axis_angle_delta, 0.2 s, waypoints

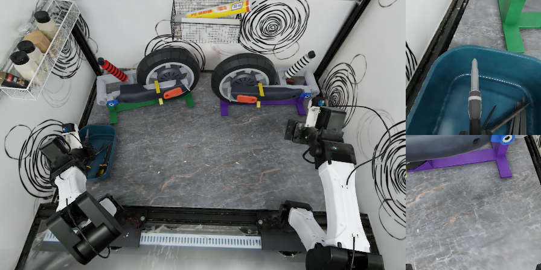R 280 -342 224, 72 -9 -68, -13 -99 0, 88. L 253 457 108, 77 20 -61, 25 -97 1, 10. Camera -130 -11 886, 49 2 -87, 3 -100 0

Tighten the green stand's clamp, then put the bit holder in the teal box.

right position: 0.0 0.0 0.0; rotation: 0.63 -0.10 0.77 0.1; gripper: 8.8
left position: 0.0 0.0 0.0; rotation: -0.79 -0.19 0.59 0.1; gripper: 0.0
